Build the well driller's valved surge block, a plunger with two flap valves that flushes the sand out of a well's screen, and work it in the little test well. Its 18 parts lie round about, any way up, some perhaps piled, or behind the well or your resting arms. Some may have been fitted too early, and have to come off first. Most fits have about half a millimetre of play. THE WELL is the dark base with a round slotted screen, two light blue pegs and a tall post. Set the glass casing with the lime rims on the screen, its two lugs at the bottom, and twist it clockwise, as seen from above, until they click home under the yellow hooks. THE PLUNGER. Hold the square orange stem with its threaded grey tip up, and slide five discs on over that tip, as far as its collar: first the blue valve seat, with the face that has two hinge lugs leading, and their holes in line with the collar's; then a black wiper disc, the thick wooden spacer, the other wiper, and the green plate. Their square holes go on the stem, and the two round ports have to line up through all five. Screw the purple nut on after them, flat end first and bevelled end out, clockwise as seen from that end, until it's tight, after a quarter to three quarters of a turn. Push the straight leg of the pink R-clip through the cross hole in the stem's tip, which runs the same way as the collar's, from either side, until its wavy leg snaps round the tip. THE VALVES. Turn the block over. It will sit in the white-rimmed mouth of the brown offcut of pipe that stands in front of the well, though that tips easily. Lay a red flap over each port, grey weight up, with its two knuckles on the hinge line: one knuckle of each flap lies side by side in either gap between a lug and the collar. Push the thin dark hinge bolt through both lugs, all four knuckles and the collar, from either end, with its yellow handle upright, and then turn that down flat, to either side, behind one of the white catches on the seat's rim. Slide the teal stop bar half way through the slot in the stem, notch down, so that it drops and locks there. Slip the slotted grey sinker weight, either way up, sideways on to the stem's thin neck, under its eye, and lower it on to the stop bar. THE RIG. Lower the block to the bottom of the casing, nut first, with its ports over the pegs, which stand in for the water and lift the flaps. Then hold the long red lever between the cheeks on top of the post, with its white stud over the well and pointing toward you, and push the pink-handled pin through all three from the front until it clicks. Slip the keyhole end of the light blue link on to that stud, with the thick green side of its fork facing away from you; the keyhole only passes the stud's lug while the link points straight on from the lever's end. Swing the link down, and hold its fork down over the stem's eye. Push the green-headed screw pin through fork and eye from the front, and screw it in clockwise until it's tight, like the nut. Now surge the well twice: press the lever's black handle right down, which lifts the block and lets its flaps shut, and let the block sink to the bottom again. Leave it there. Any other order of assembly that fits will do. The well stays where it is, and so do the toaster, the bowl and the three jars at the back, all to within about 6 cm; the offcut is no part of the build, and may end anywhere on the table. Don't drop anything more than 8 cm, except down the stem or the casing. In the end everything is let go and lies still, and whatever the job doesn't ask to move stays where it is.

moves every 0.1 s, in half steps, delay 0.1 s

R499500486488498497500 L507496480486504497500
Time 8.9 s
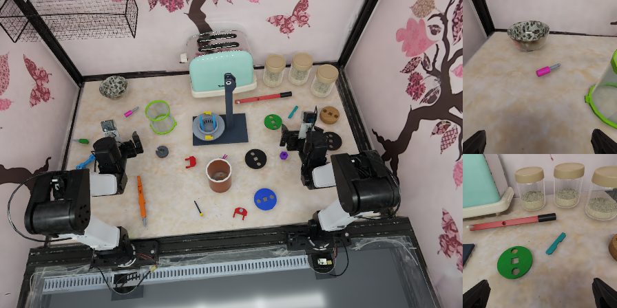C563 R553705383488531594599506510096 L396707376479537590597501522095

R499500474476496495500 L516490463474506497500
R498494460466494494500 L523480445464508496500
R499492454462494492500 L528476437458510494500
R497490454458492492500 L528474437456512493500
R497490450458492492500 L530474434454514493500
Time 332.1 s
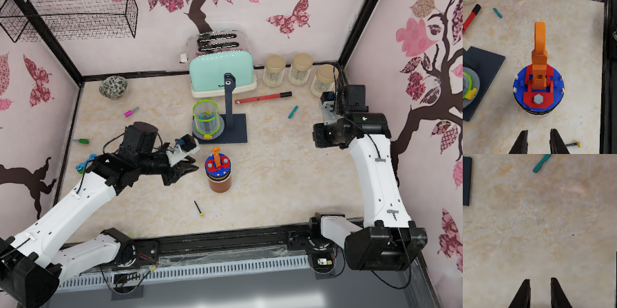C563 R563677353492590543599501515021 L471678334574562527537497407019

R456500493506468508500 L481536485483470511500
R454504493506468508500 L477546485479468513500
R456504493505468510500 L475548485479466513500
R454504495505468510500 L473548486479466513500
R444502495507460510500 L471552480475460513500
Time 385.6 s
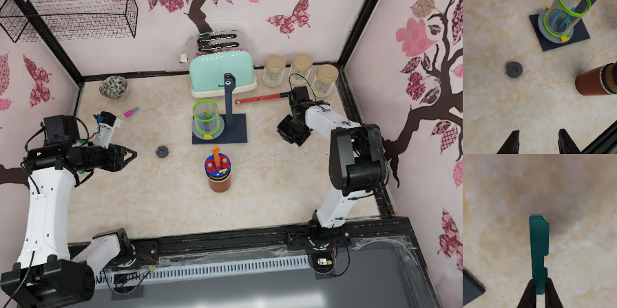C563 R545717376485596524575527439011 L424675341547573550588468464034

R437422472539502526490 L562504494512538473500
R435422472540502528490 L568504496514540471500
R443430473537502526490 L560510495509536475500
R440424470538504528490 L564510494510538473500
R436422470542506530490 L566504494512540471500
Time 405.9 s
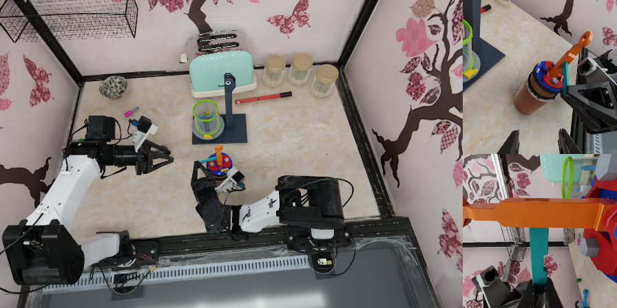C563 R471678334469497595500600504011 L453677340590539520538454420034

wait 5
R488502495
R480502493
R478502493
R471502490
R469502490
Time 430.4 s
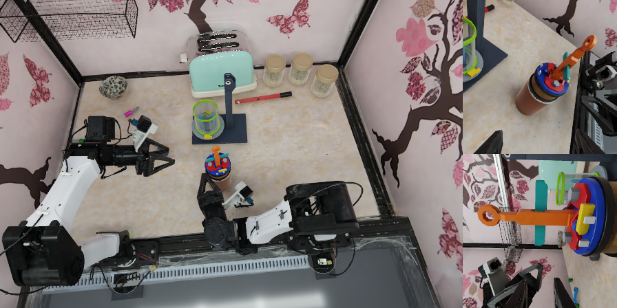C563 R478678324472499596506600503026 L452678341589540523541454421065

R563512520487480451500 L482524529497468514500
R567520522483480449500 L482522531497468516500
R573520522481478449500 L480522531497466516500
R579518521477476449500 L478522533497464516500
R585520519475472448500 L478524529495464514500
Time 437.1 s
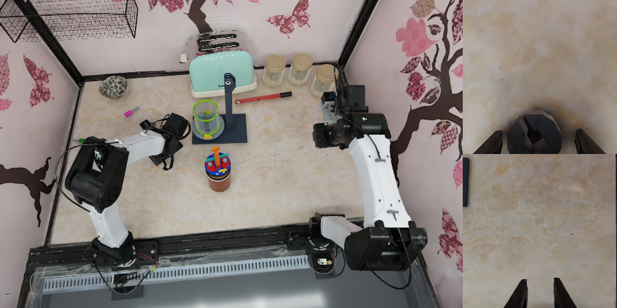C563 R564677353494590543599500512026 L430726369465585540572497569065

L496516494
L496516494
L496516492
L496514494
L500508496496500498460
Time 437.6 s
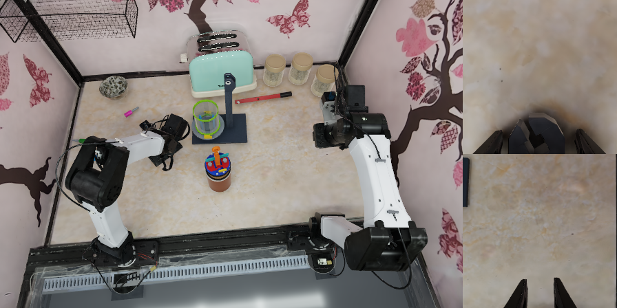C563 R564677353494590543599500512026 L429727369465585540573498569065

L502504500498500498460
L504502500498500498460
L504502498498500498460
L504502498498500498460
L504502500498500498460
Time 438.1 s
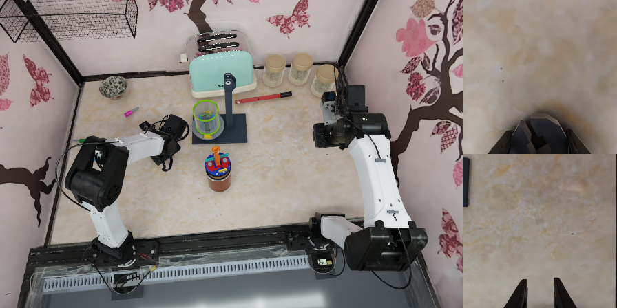C563 R564677353494590543599500512026 L429727368465585539573498569046

L504502500
hold
hold
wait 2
R488500499502494506500 L500480496
R476500501505488512500 L498458494
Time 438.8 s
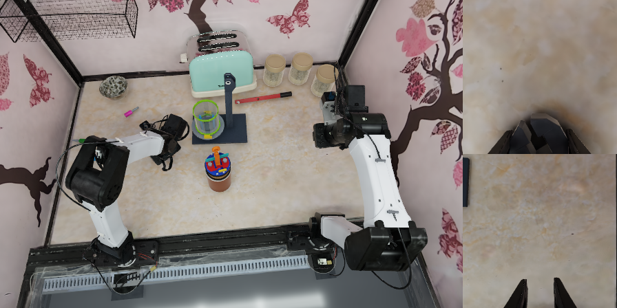C563 R564677353494590543599501512026 L429727368465585539573498569046

R466500502509484519500 L504436472498504500490
R462500502511482521500 L507418454498508502490
R468506498507484516500 L504414458504508504490
R470508496505484514500 L511422447508512504490
R472510496505486514500 L512440429506516506490
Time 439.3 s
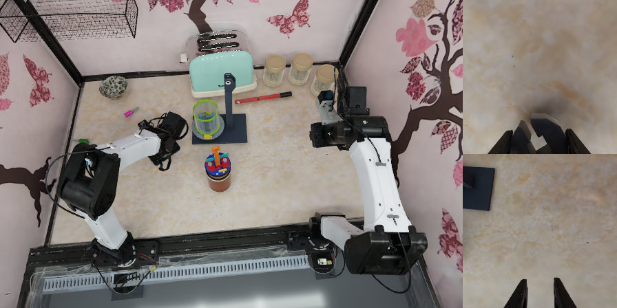C563 R558675354482587546598510519026 L431720364469588537575499566046

R472508496507484514500 L511450412504518508490
R470508496507484514500 L517442417504522508490
R470506496509484517500 L522436425506524508490
R470506496509484517500 L526436429506526508490
R464506496511480519500 L530436434504528508490
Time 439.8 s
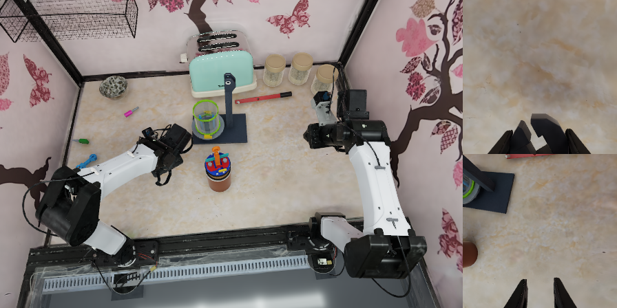C563 R553675354470582548595518527026 L438712349475588540584500554046

R456506495513478523500 L532434440505530510490
R454506495513476523500 L529434448506528508490
R452506495515474525500 L537426456510530507490
R450502495515474525500 L540418462512530505490
R452502495515474525500 L542418464512530503490
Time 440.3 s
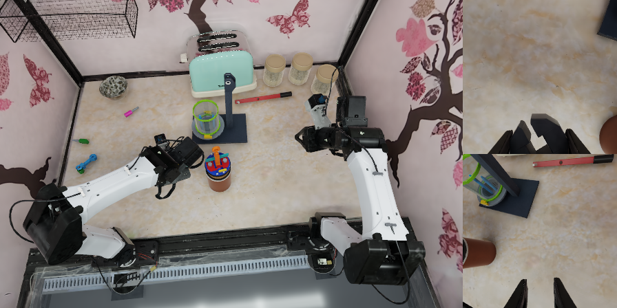C563 R547675353455574549588528538026 L448704338482589543594502535046

R452500495517474525500 L540418462512532503490
R450500495518472527500 L538420462512532505490
R450500495519474525500 L538422462512532503490
R450498495519474525500 L542420464512532501490
R450496495519474525500 L544420466514530501490
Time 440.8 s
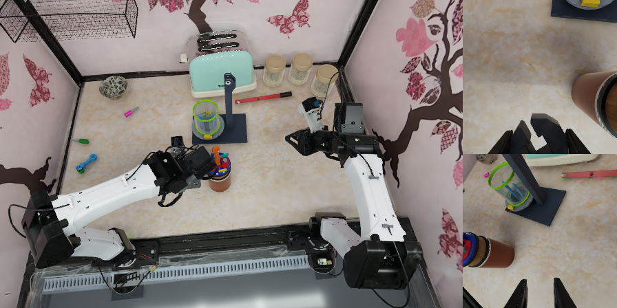C563 R539676353437561548576538552026 L461692329493588546599502512046

R448496493518472527500 L546418467514532499490
R448496493518472527500 L554424473512530501490
R450494493520474527500 L557434483512528503490
R450492493520474527500 L563440490510526503490
R462492494515480521500 L538456494510518503490
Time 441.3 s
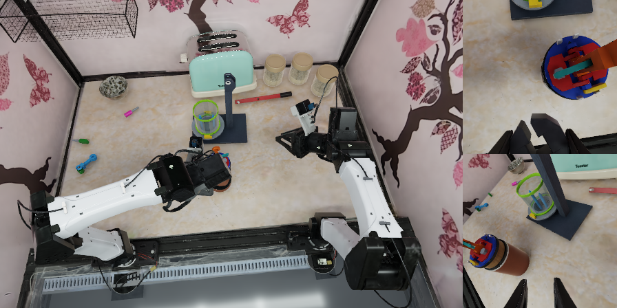C563 R532676352424548544564542565026 L474682324504587549600499493046

R462490494517480521500 L540456500510516501490
R462492494517480521500 L550454505510516501490
R456500491517478523500 L572450508510520499490
R466500492513482519500 L556456505510518497490
R460496494517478521500 L523466521510512499490
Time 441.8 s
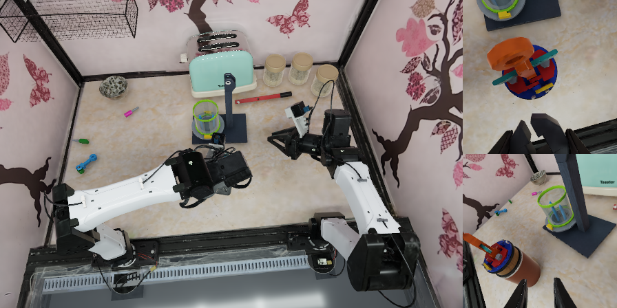C563 R525674352415534539551542575026 L487677324510587548598499482046

R454496493519476525500 L496468540510508501490
R449502489518472529500 L494468540512504499490
R451500487518474529500 L494472532512502499490
R455492487518476527500 L499474514510504497490
R459486486521478525500 L501474510510502497490
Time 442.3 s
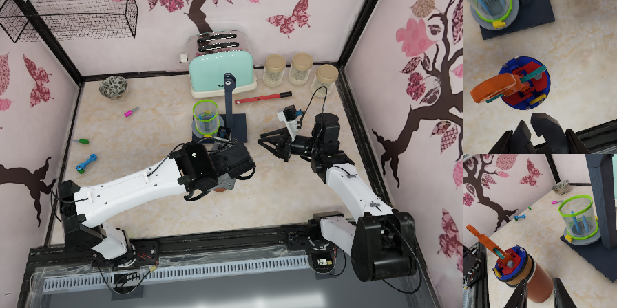C563 R517676351406519529534543584026 L488676327510587548598500479046

R473484488517484519500 L501474510510502495490
R483494489509488515500 L501474512510500495490
R487502489501492510500 L499476510510500495490
R487516487496492508500 L499476510510500495490
R487524485490494505500 L498478508508498496490
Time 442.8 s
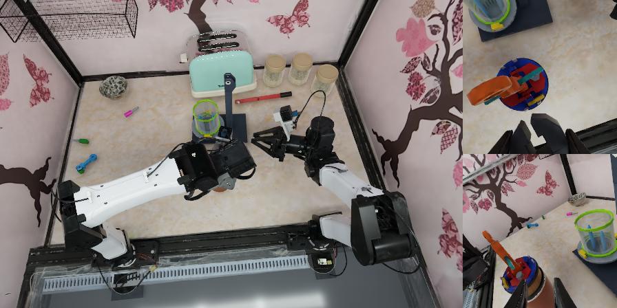C563 R513674351403507522523540589026 L489675328511587548597500477046

R489526485490494503500 L496480506506498496490
R491526485490494503500 L496484502
R493522488492496504500 L494492500
R495520490494498502500 L496498500
R497514490 L498504498
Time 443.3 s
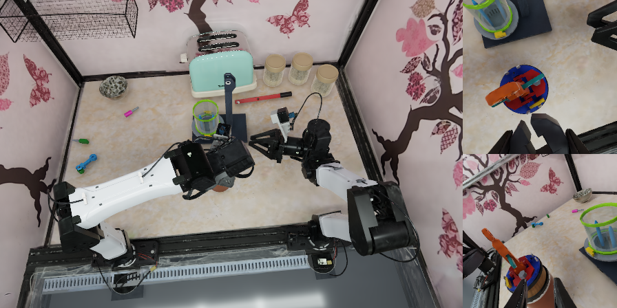C563 R511676350402505519519546587026 L489672329513585552597499477046

R499512490 L500506498
R499514490 L500506498
R499516490 L500506498
R498512492 L500506498
R500508496 L500506498
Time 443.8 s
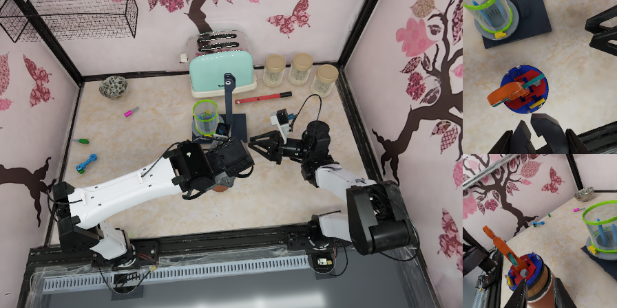C563 R511677349402505518519546587026 L489672329513585552597499477046

L500506498
L500506498
L500506498
L500506498
L500506498
L500506500
L498506506
L495506512
L495504514498500500490
L495506516
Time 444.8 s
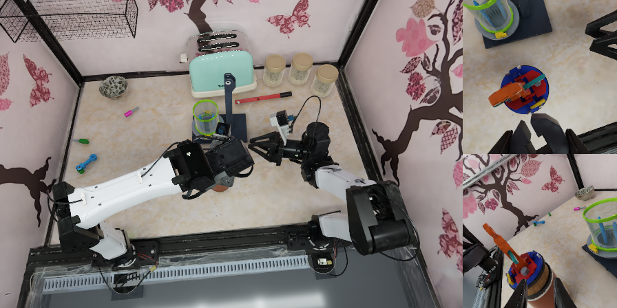C563 R511678348402505518519546587026 L488672330512585552598499479046

L497506516
L499506514
L501506516
L503506510
L506506506
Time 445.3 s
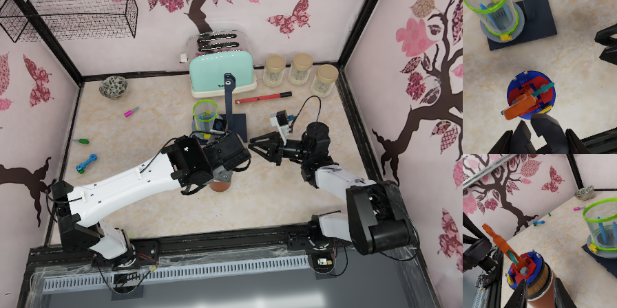C563 R511678348402505518519546587026 L487672332511585552598500480046

L506506502
L506506502
L506506502
L506506502
L504504502
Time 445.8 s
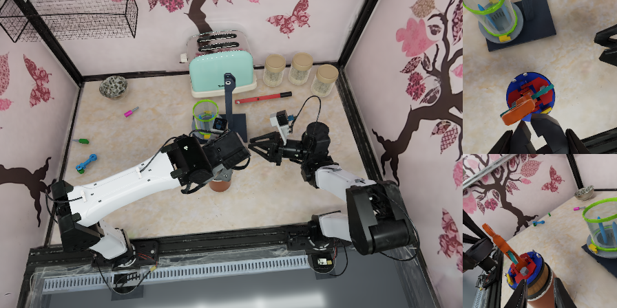C563 R511678348402505518519546587026 L487672333512585552598499478046

hold
hold
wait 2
L500502494
L503502488
L503502488
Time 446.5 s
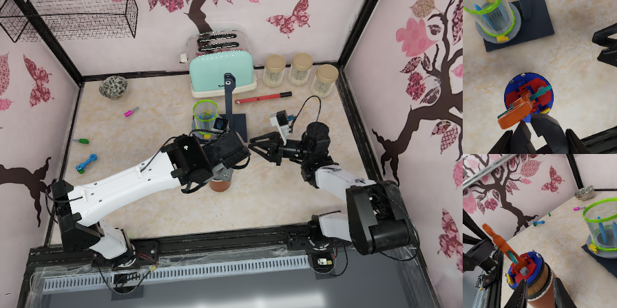C563 R511678348402505518519546587026 L488673333513585551597498478046

L500500496
L498500504
L496500508
L498500504
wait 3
L500500502
L500500506
L499500510
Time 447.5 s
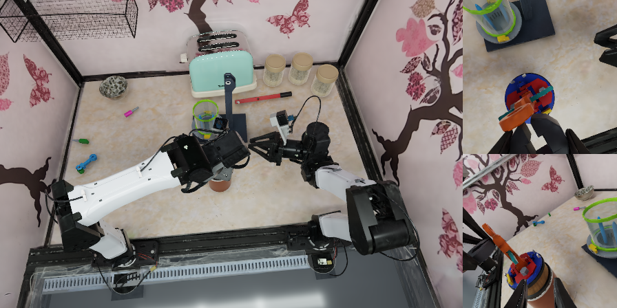C563 R511678348402505518519546587026 L487673333513585551597499478046

L499500512
L499500514
L497498516
L497498514
L498496508
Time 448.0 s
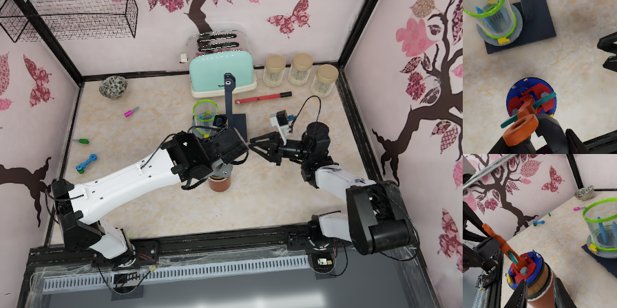C563 R511678348402505518519546587026 L487673336513585551598498478046

L500496502
L500496502
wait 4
L500496500
L500496500
L500496500
hold
hold
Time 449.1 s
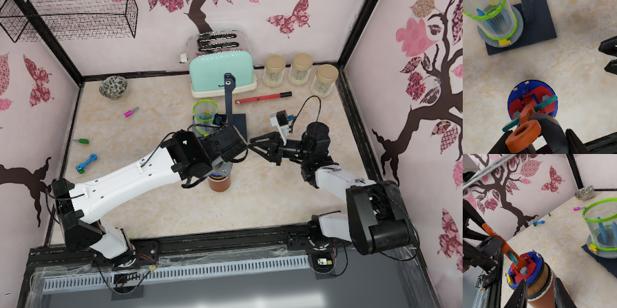C563 R511678348402505518519546587026 L487673336513585551597498478046

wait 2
L498500504
L497500510
L495500514
L497500516
L497498516
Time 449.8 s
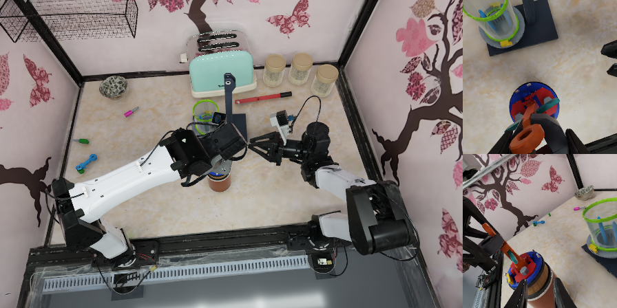C563 R511678348402505518519546587027 L486673337512585551598499478046

L499498516
L499498518
L499498518
L499498512
L502500506
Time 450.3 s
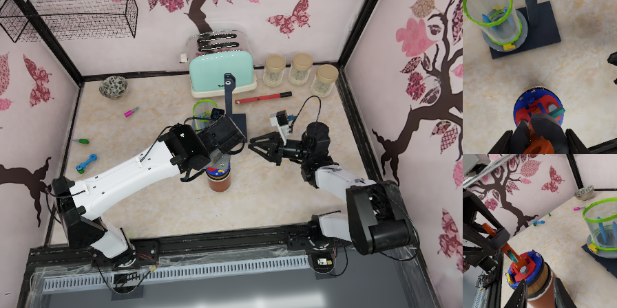C563 R511678348402505518519547586027 L485673340512585551598499478046

L504500502
L504500502
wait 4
L502504502
L502508502
L502514502
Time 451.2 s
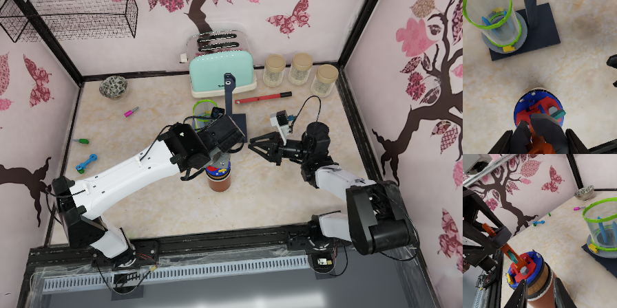C563 R511678348402506518519547586027 L485673341513585551597499478046

L500520500
L498524500
L498524500
L498520498
L500508498
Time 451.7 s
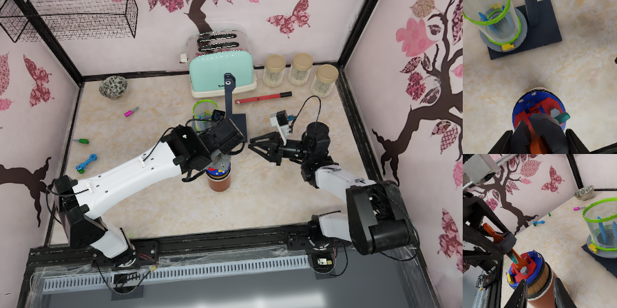C563 R511678348402506518519547586027 L485676341512586550598499478046

hold
hold
hold
R500500496498508496521 L500498498502500496520
R501502490498518492521 L500496498502500496520
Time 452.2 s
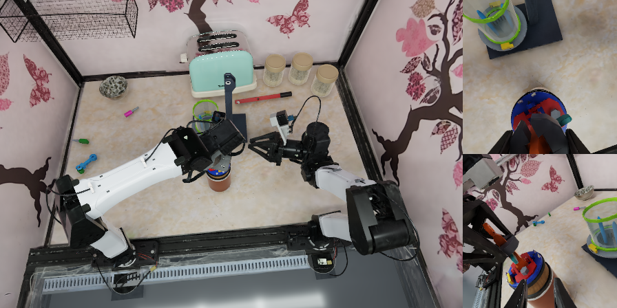C563 R511678348402506519519547586031 L485678341512586550598500478046

R501500486499524488512 L493476486500500498519
R503500486501528484500 L482458469498500502500
R506504492501532482500 L480442459
R510514497501536480500 L481430455500500502500
R514516499501536480500 L455446453498496502500
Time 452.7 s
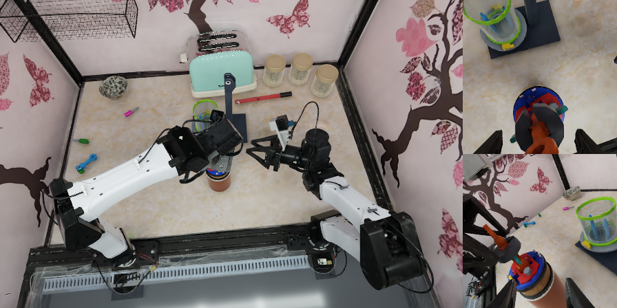C563 R510677345406512531533545583047 L485672339514585551597498477065

R516516501501536480500 L422468455498492504500
R516514505501530484500 L414486461496490506500
R512506499505530484500 L406504467496490508500
R510496495509530484500 L405516475493488510500
R509484488513530487500 L403524474491488512500
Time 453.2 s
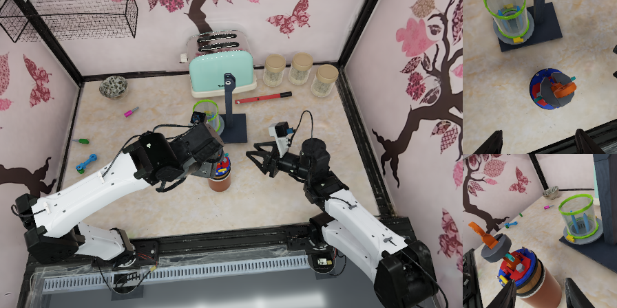C563 R511678342414520547551540576047 L474665331516584552598494479065

R510480493515532487500 L401522478492490508500
R510480497513532489500 L403520480492490506500
R510478501513532489500 L405522483490492505500
R510468505513532491500 L410522489490494505500
R510460507514534493500 L412526493488496505500
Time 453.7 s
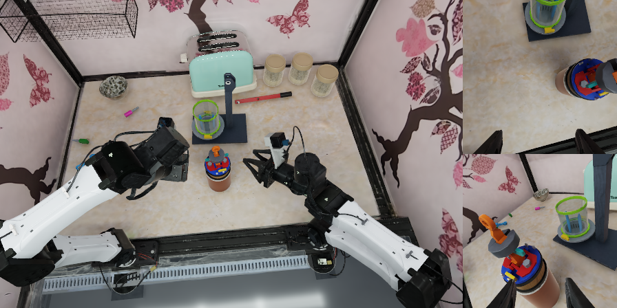C563 R509677337421523557562531573047 L455667329511585552599494488065

R510450507514532497500 L416528495488498505500
R508448506516532499500 L420526499488500505500
R506446508514534501500 L424524506490502503500
R504448506514534501500 L429524510490502501500
R500450508512534501500 L431522514492502502500
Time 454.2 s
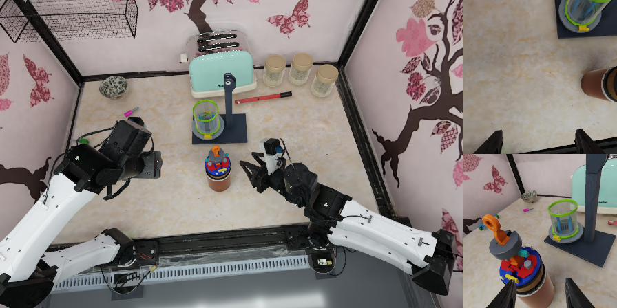C563 R506674334431525568572521566047 L434671332505587550600494499065

R500452508512536501500 L433520516494504502500
R498452508512536501500 L433518518494504502500
R492450508512536499500 L433518518494504502500
R486450507512536499500 L433518520494504502500
R482450507512536499500 L433520522494504502500
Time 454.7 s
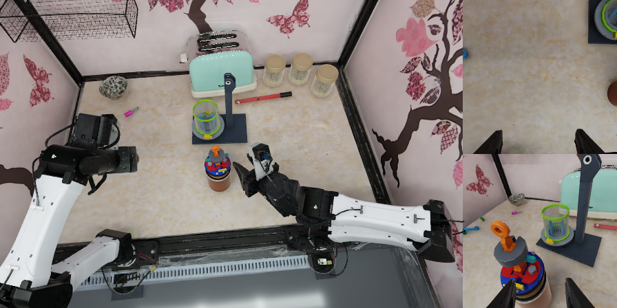C563 R502672332443526578582511556047 L416673335500587549600496508065

R492454508510530503500 L457518518494508500500
R492458508510530501500 L457520516492508500500
R490458505510530501500 L453522513492506502500
R482460503510528499500 L441522513492500502500
R484468501508526496500 L447522513492502502500
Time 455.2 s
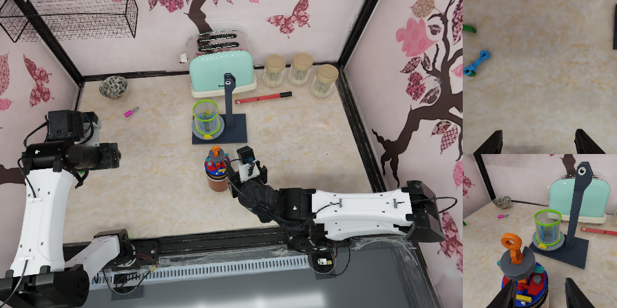C563 R496670332455526585589502546047 L404675338497588547599498512065

R498468504508520502500 L471518510492506500500
R492468502506518504500 L494512508494508498500
R488468501504516504500 L508508506496508496500
R478468499504514504500 L508504504498506496500
R480470497504512504500 L508504504498504496500
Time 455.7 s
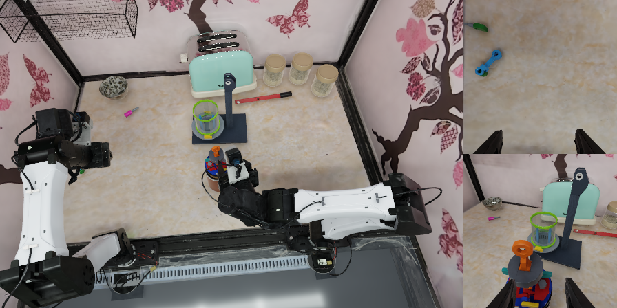C563 R491668331464526590593497537047 L398677339495589545599500512065

R486474497504510504500 L508506504498504496500
R488474497504510506500 L506506502
R488474499504510506500 L504504502
R488474499504510506500
R488474499504508506500
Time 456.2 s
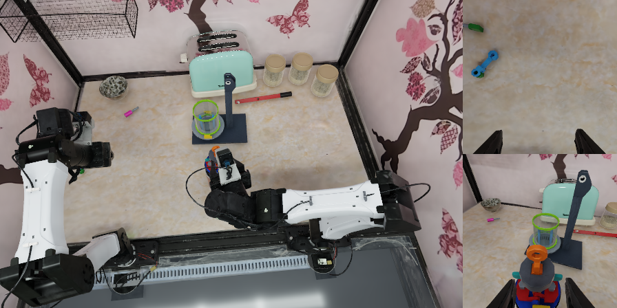C563 R488668331467526591594496535047 L399677339497590544599498510065

R494476500504508506500
R498476500504506506500
R502476500504506506500
R502476500504504506500
R500476500504504506500
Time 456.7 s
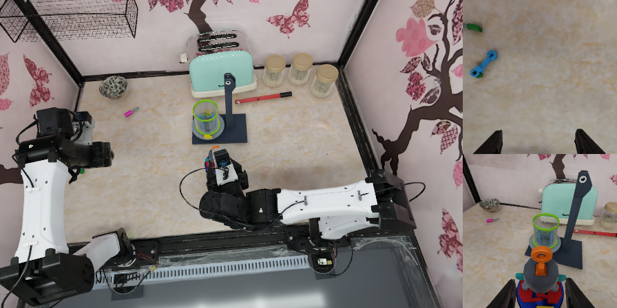C563 R487668330469526591594496533047 L399677339497590544599498510065

R500476500504504506500
R500478502502504506500
R502486502
R502496502
hold
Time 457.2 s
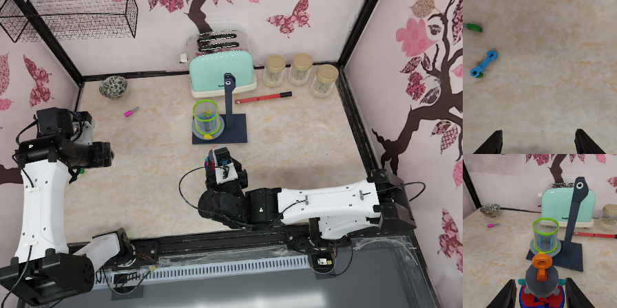C563 R487664330470524592595499532047 L399677339497590544599498510065

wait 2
R495506510
R493510520
R489512523498500502500
R487516523
R487518515
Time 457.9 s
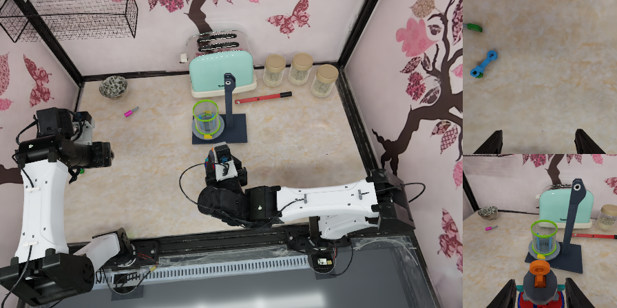C563 R487664333471523593596500529047 L399677339497590544599498510065

R487518511496496498500
R489520513496496496500
R491522516496496494500
R491520518498496496500
R491518514498496496500
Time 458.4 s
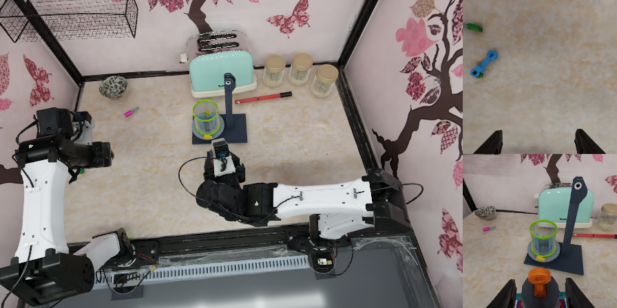C563 R486665336473524593596500528047 L399677339497590544599498510065

R492518508498494496500
R494518504498494496500
R494518502498494496500
R496518502498496496500
R496518502
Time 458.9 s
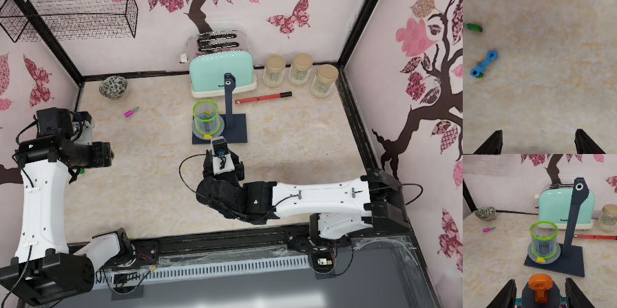C563 R485665337472524593596500529047 L399677339497590544599498510065

R496514500
R496510500
R498504500
hold
hold
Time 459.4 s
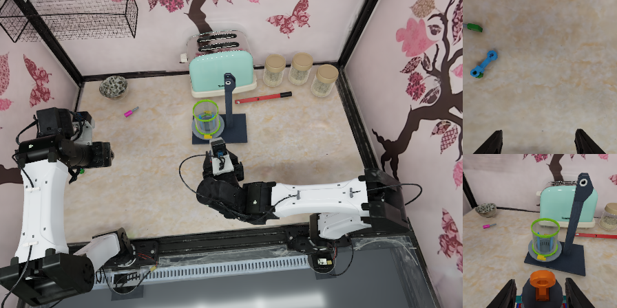C563 R485667337471525592595499530047 L399677339497590544599498510065

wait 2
R500500506
R497502510
R497504514
R495504514
R495504514
R495504516
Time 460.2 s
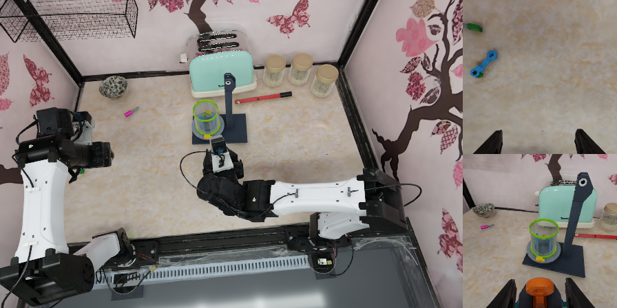C563 R485668339472525593596498530047 L399677339497590544599498510065

R495502510
R496502504
R494498500
R496500498
hold
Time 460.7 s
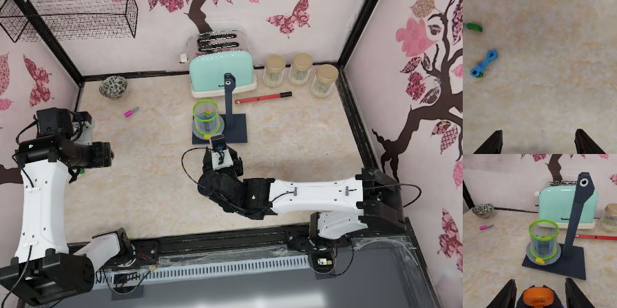C563 R484668341472525593595498530047 L399677339497590544599498510065

hold
R498500500500500498460
R498500500500500498460
R498500500500500500472
R498498500500500500478
